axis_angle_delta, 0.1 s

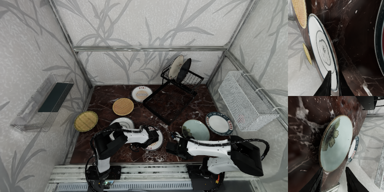R 169 -245 71, 61 -51 -61, 48 -38 79, 43. L 214 164 41, 49 56 -67, -43 -51 -74, 13. Camera -120 65 883, 64 0 -77, -1 -100 0

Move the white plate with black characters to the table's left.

right position: 0.4 -0.1 -1.4; rotation: 0.98 -0.22 -0.03 0.6; gripper: 4.4
left position: -0.1 0.0 0.0; rotation: -0.20 0.97 0.17 0.6; gripper: 3.4
